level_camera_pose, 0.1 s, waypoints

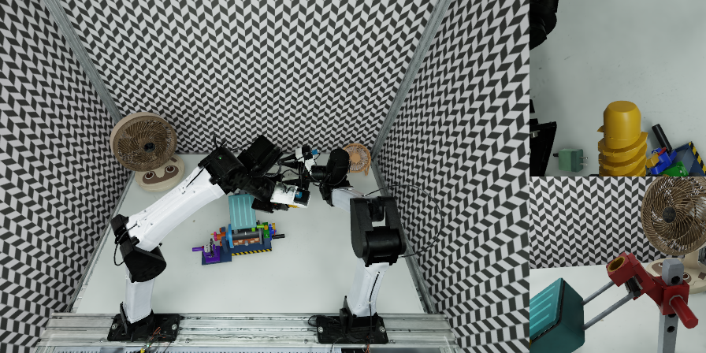R 48 616 522, -100 0 5, 5 0 100, 92. L 51 571 374, 58 81 11, -32 35 -88, 21. Camera 871, -1 77 64, 100 1 0
R512654381400500505505500600092 L513643344558581511468535412021

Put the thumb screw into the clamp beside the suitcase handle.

R512654381400500505505501600093 L513638347566575511488524404008
